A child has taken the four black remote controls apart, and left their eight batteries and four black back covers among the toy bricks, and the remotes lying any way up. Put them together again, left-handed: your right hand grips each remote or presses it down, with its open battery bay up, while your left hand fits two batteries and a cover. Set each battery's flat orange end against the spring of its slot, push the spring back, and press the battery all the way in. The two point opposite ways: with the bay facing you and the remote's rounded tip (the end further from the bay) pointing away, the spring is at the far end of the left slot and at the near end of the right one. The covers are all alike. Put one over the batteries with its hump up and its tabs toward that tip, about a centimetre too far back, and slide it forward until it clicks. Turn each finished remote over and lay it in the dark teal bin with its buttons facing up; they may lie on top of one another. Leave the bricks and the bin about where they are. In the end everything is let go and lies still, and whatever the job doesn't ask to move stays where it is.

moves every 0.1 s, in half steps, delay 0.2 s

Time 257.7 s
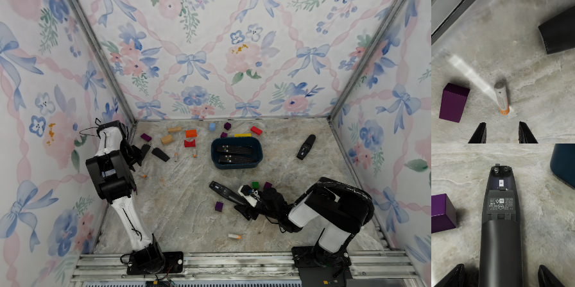C553 R524717340427550546553499585065 L407705376507600494562500579031

R497496502
R496496500
hold
hold
hold
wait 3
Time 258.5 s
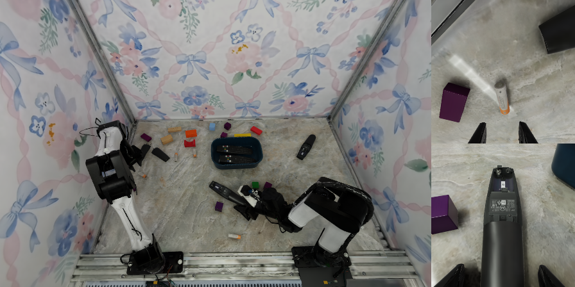C553 R524717340426549546552499585065 L407705376507600494562501579031

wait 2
R501500502499500498460 L502508499502492499500
R500500500499500498460 L503518498502482499500
R502502499499500498460 L504524495502474499500
R503502496499500498461 L504524500504470503500
R503502496499500498461 L501522506506476503500
R503502496499500498461 L498520513509484504500
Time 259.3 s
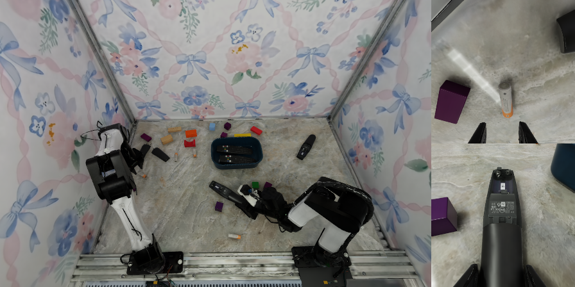C553 R524717340426549546552499585040 L408709373509599491555502583031

L497520515509490504500
L497514515508494502500
L496512514506496503500
L498512513506498503500
L498518508
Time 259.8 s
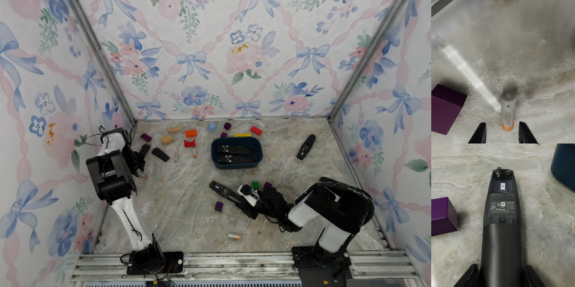C553 R524717340426549546552499585040 L408713374508599494550501587031

L498520505
L499518507
L499512507
L500508509
L499504510
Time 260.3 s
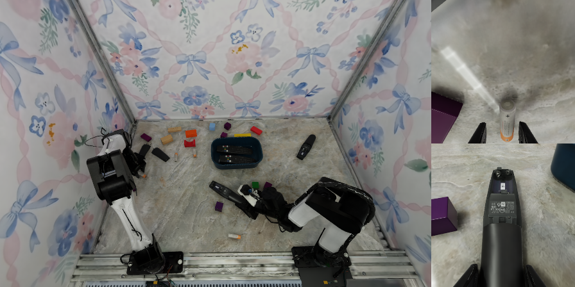C553 R524717340426549546552499585040 L408716373508599494550501587031

L499504507
L499504507
L499504507
L500504504
L502504503
